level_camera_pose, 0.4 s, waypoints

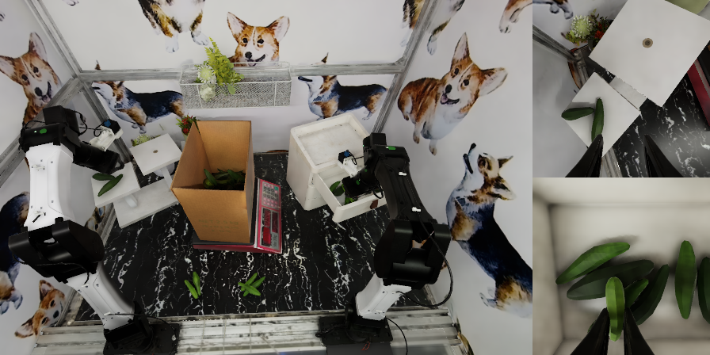R 274 659 494, -11 96 28, 92 -1 38, 16. L -479 556 535, 3 84 53, 94 16 -30, 43. Camera 854, 0 76 65, 100 1 0
R569665373489596528592499538016 L380639384503584553594516470043

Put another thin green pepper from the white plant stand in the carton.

R569665373489596528593499538009 L364653383496591542595516474043
